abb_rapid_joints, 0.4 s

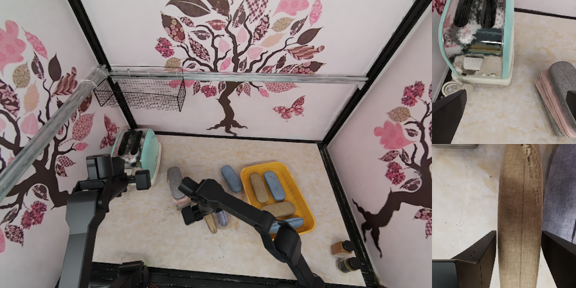R joints 59 126 115 -74 4 33, 240 76 105, 12 5 -99, 45 -89 0, 35. L joints 10 62 76 -59 0 0, 285 353 291, 70 12 -70, 16 -99 0, 86. Camera -43 18 885, 64 4 -77, 6 -100 0
T_ROB_R: MoveAbsJ [59.3,125.7,115.3,-73.6,4.2,32.5], vmax, fine, tool0;
T_ROB_R: g_MoveTo 34.6;
T_ROB_L: MoveAbsJ [9.8,61.7,75.6,-58.6,0.2,0.5], vmax, fine, tool0;
T_ROB_L: g_MoveTo 85.8;

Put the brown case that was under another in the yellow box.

T_ROB_R: MoveAbsJ [59.3,126.4,119.7,-77.4,4.2,32.5], vmax, fine, tool0;
T_ROB_R: g_MoveTo 18.9;
T_ROB_L: g_MoveTo 86.0;
